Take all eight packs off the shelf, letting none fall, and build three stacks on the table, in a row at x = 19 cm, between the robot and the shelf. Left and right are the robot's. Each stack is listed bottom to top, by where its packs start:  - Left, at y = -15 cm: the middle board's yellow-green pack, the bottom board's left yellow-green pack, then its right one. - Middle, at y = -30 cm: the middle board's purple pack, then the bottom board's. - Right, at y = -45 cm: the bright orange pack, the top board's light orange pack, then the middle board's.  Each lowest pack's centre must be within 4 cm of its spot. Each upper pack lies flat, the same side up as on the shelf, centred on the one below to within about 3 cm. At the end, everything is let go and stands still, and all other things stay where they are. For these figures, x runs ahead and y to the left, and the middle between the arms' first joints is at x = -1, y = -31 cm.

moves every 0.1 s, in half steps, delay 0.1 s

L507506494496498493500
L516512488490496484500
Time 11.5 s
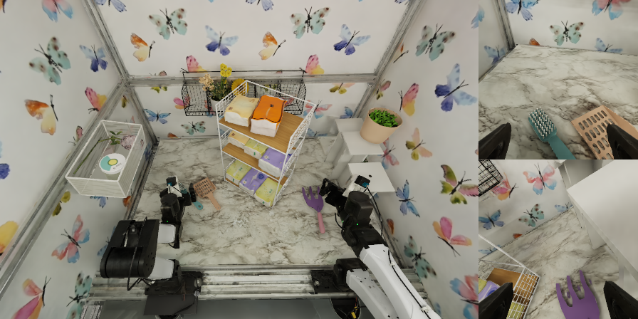C551 R589674362511532594588541476090 L430697375491530595599494511090

L535498481489496472494
L552480477491496463494
L574456472493496452488
L585446469493496444488
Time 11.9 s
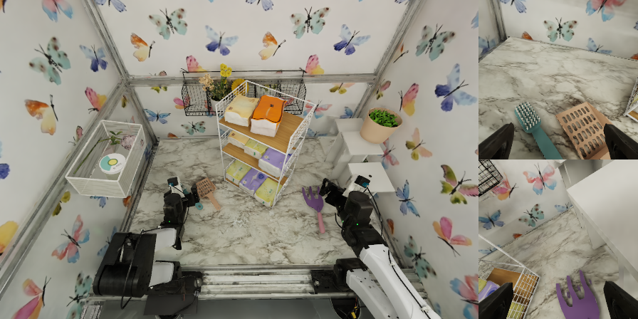C551 R589674362511532594588541476090 L439693372498532595597479509080

L593434469491496438488
L595434467489496437488
L595434467485496436488
L595432467485496436488
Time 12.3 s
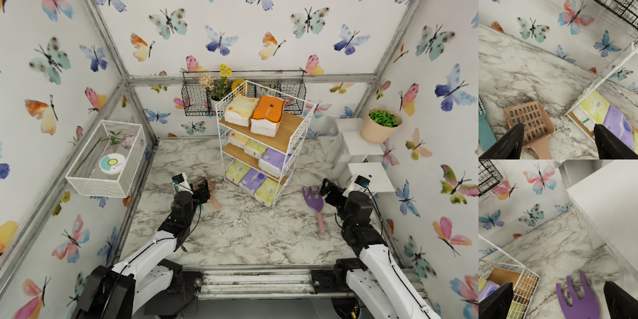C551 R589674362511532594588541476090 L458678367514529595586449503061

L595432469481496437488
L597430468479498439488
L597428468479498439488
L597428468477500440488
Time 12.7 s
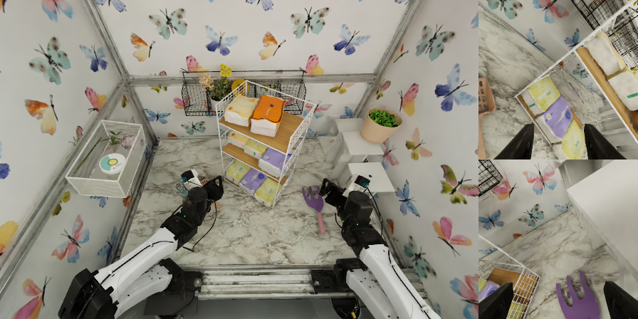C551 R589674362511532594588541476090 L478664362529528591566425502042

L599430468473500441488
L602428469471502441488
L604424469470502441488
L604422469468504444488
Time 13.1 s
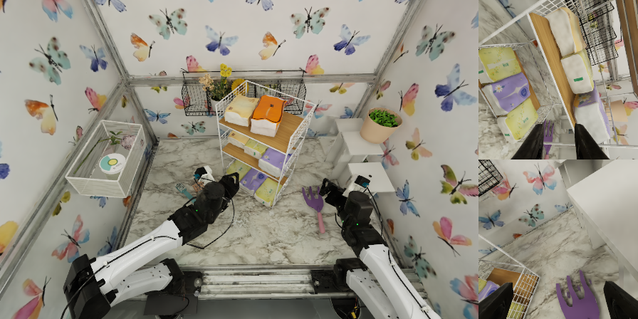C551 R589674362511532594588541476090 L497651357544527586540409508024

L601426476471504449488
L597428485477506454490
L583444511487506464492
L573456532499504469494
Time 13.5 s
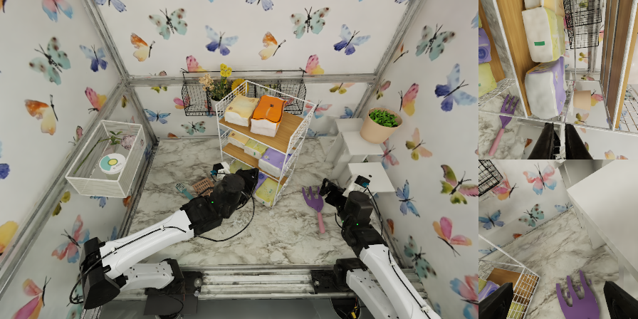C551 R589674362511532594588541476090 L514639355554524580518403517006

L552476535502502481495
L534486531504500489500
L515478519504500491500
L503472514506500490500
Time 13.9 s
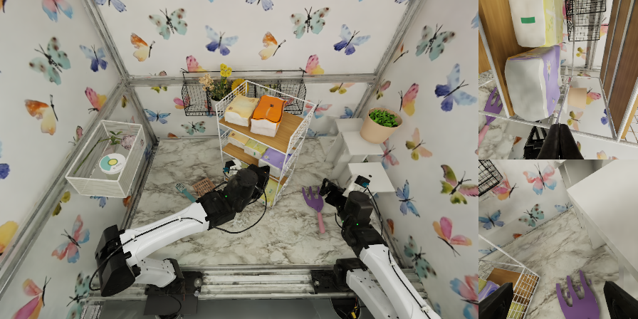C551 R589674362511532594588541476090 L521641359556523579515403518000

L502470510506500492504
L502474508504500493500
L499478506503500495500
L499478506
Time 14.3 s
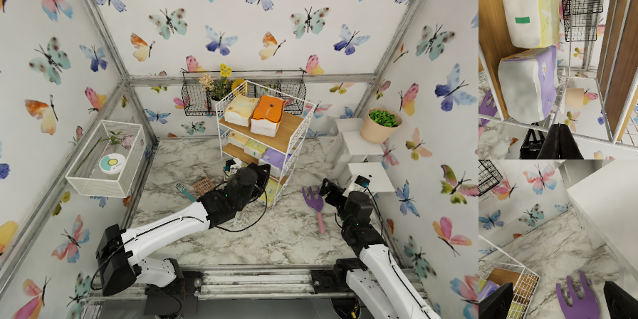C551 R589674362511532594588541476090 L521640359557522580513402517000

L499482506
L500488502
hold
hold
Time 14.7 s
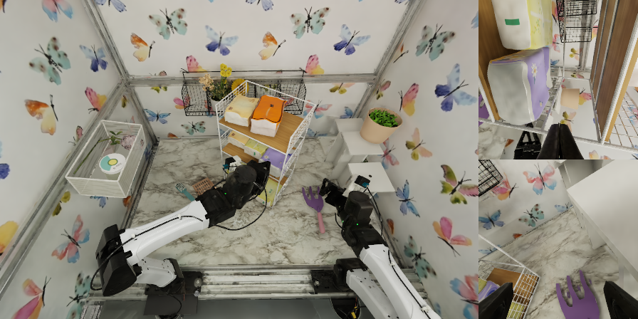C551 R589674362511532594588541476090 L521637360557519580511402516000

hold
L509498510502500500500
L515494519505502497500
L531500544507502494500
L540504562509502494500
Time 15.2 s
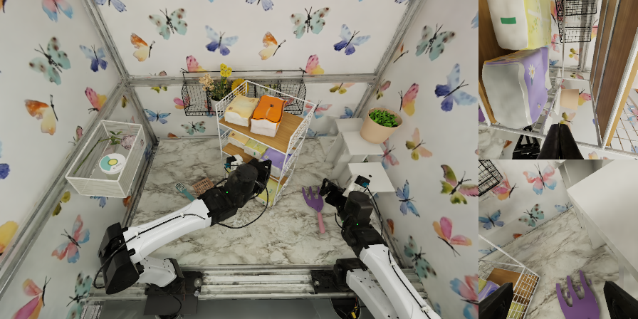C551 R589674362511532594588541476090 L523638363557518580510402516000

L549510575509502496500
L553514576507502496500
L537530553499502504500
L522546532493502512500
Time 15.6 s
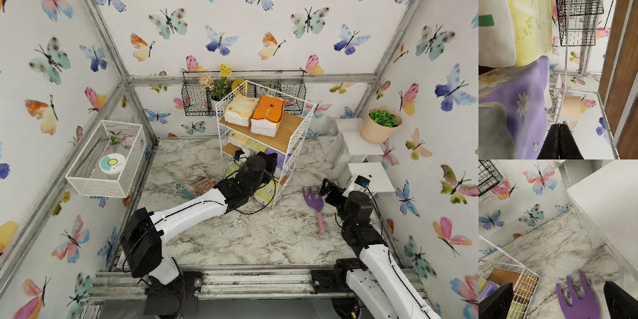C551 R589674362511532594588541476090 L531643376556518581510402515000

L498578500481500523500
L484608483471498532500
L477628475462500540500
L474642469455502546500
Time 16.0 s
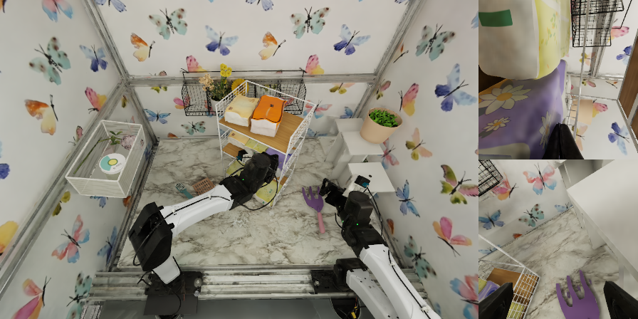C551 R589674362511532594588541476090 L531649377555525580515403520000

L469670464447502554500
L462702462441502562500
L460722460437504564500
L457740457434504569500
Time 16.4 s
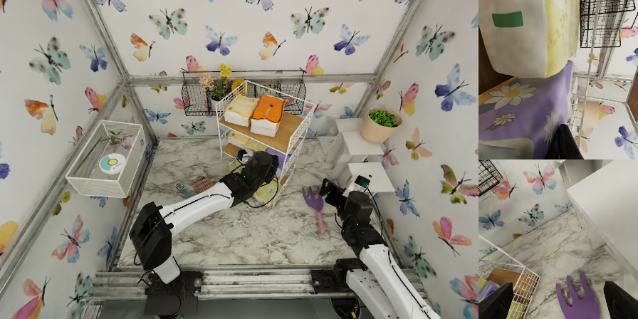C551 R589674362511532594588541476090 L531649377553532578519405526000

L455744457436504567500
L452748456438504566500
L441754442438504568500
L432758430439504572500
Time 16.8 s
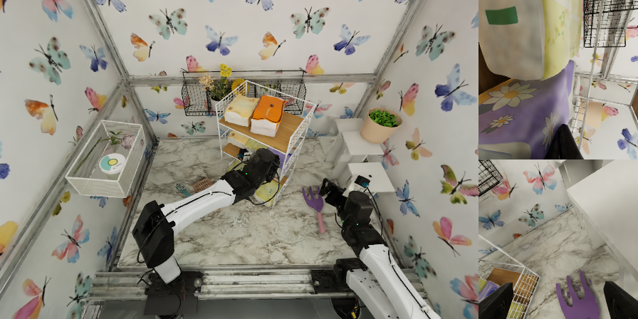C551 R589674362511532594588541476090 L532650377553534577520406528000

L420756414440504574500
L408750401440502574500
L397748389439502578500
L391750386437502581500
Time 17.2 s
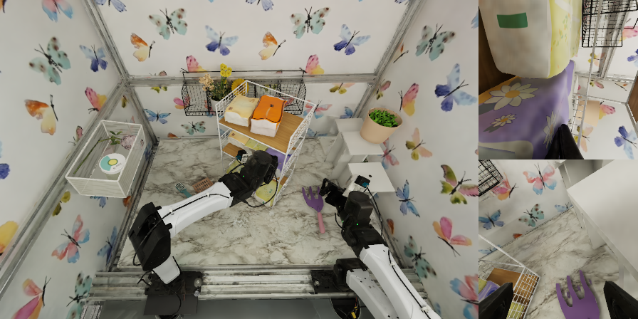C551 R589674362511532594588541476090 L530649375554532578518405526000

L398752393437502581500
L404752402437502581500
L423724420443502573500
L439698436448502566500
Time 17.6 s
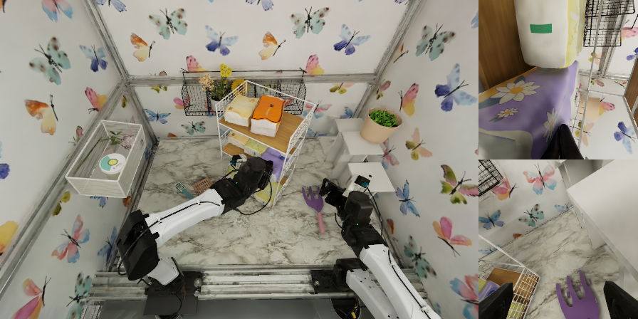C551 R589674362511532594588541476090 L525650370554532577518405527000

L450670446455502560500
L460638454463500550500
L470596462472500538500
L480554470482500527500
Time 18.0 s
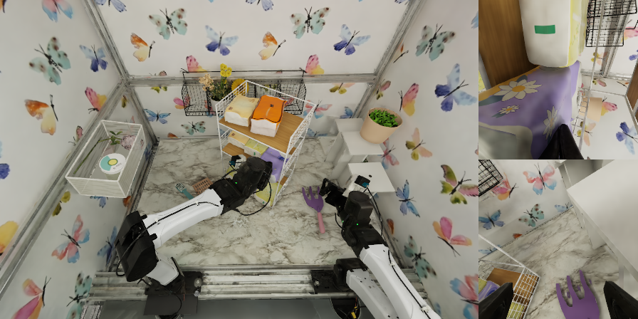C551 R589674362511532594588541476090 L525650369554535577520406528000

L487516480489500515500
L493478489497500505500
L497462495501500498500
L502448501506500492500
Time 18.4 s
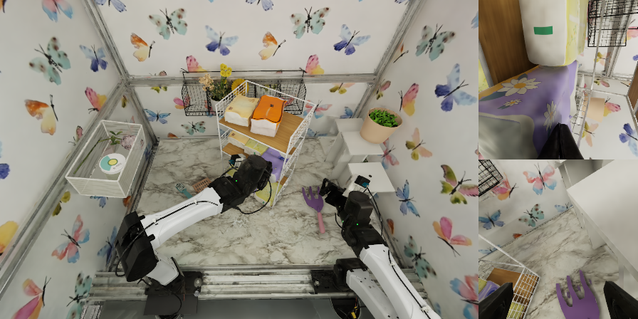C551 R589674362511532594588541476090 L524648369553537576522407530000

L490476484500500498514
L477508464494502508508
L454516437490502511517
L433510417492502510512
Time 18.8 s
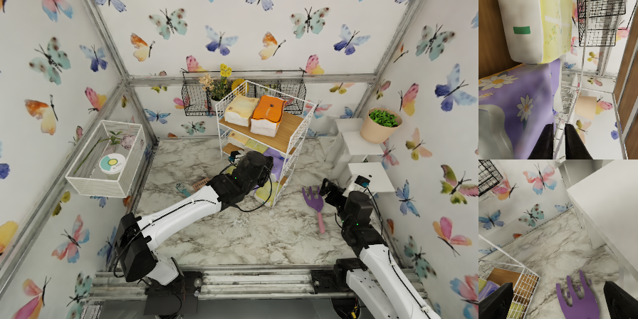C551 R589674362511532594588541476090 L523644367553536577521407529013

L434502413493502506522
L443502423497502503515
L466522455500500500528
L486548477501500498521
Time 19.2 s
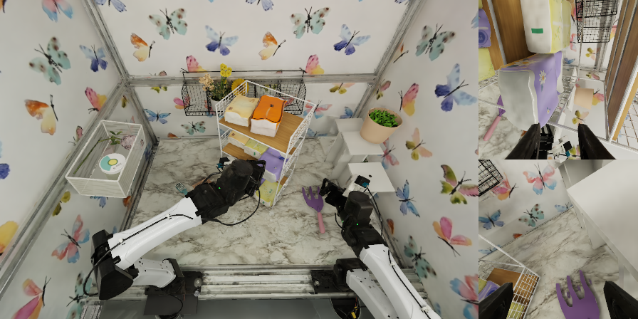C551 R589674362511532594588541476090 L515639356556534575520406528040

L503568495501498498535
L510568506505498495525
L507556504503498495521
L503554505500498500509
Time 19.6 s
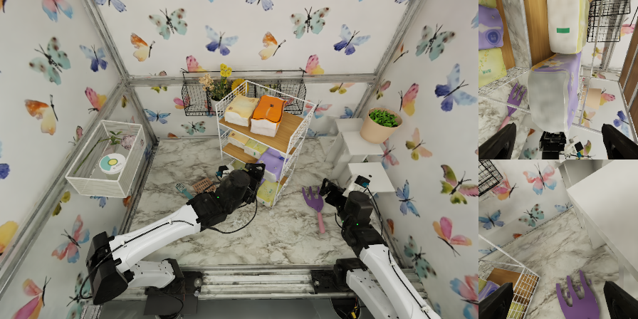C551 R589674362511532594588541476090 L515650356557534575520406528084

L500538502500498502505
L500526498
L499518496
L497518497
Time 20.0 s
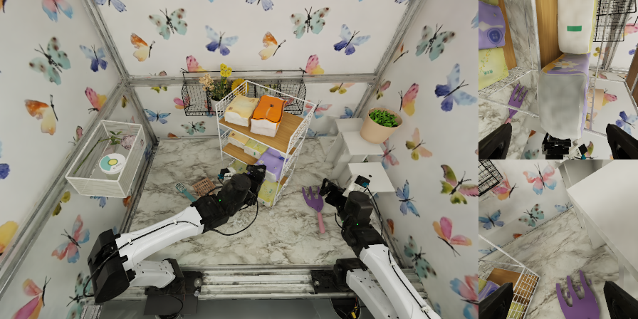C551 R589674362511532594588541476090 L516652356557533575519406527089

L495522497
L495522497
L493520498
L496510499
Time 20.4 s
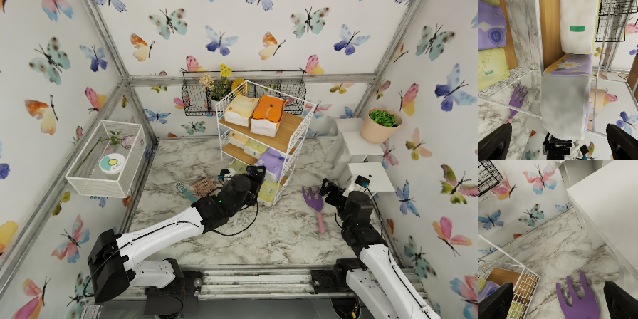C551 R589674362511532594588541476090 L516654356557534575520406528089

L498504499
hold
hold
hold
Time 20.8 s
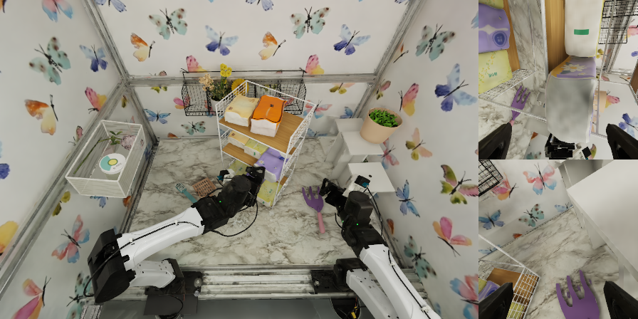C551 R589674362511532594588541476090 L515655356555535576520406528089

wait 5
L510486508501502496500
L519472518502502493500
L530472532502502493500
L541472542502502493500
L544478547503502495500
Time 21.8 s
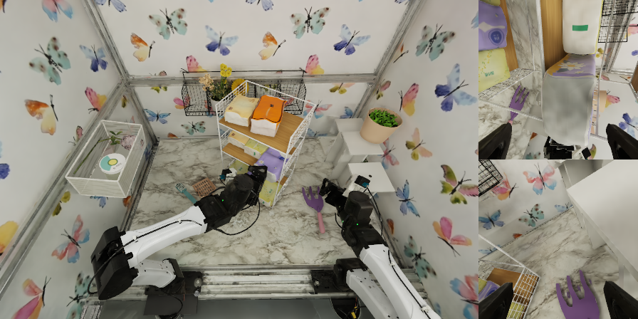C551 R589674362511532594588541476090 L519654358556534575520406528089

L539484552
L532490546
L524496540500502498500
L516492525
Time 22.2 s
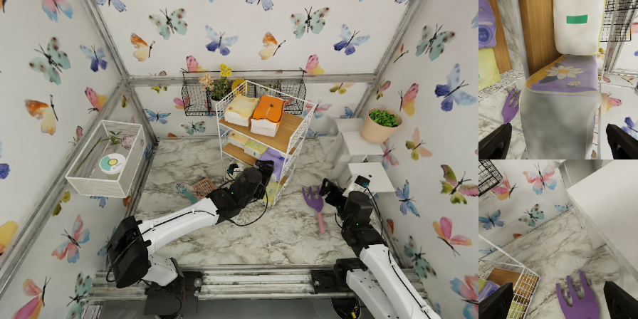C551 R589674362511532594588541476090 L524656364556535575521406528089

L510484518
L505484511501502498494
L502486510500500500494
L500484510500500500488
